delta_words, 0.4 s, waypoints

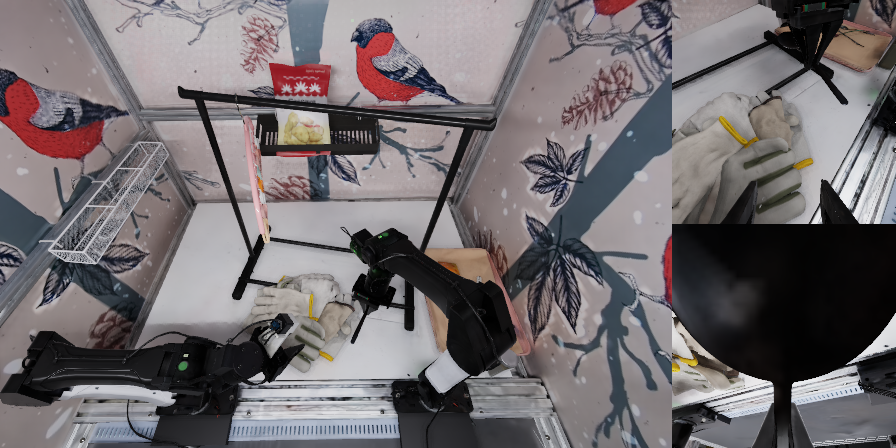R 82 733 316, -15 96 -23, 89 3 -46, 9. L -105 685 220, 66 54 52, 62 0 -78, 43. Camera 873, 0 76 65, 100 1 0

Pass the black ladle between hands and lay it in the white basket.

R left 67 up 15 tipnear 7 cw 25 tipleft 2 close 9 L right 41 down 25 away 33 tipaway 0 close 1
